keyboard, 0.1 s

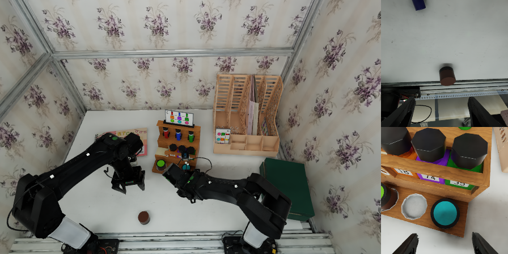R -22 799 408, -4 72 69, 100 0 6, 64. L -228 745 312, 14 96 -24, 99 -11 11, 68. Camera 873, 0 76 65, 100 0 0

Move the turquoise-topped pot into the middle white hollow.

L> d1
